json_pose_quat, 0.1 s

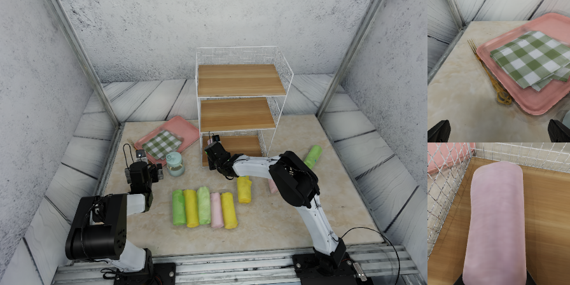R 463 33 30, 73 10 -67, 15 -99 3, 38. L 393 348 85, 87 21 -44, 19 -98 -10, 93. Camera -117 77 830, 64 -3 -76, -6 -100 0
{"right": {"position": [0.463, 0.033, 0.030], "rotation": [0.019, -0.912, -0.075, -0.403], "gripper": 0.038}, "left": {"position": [0.393, 0.348, 0.085], "rotation": [0.092, -0.847, -0.054, -0.520], "gripper": 0.093}}

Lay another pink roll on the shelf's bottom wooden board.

{"right": {"position": [0.468, 0.036, 0.027], "rotation": [0.032, -0.911, -0.083, -0.404], "gripper": 0.060}}
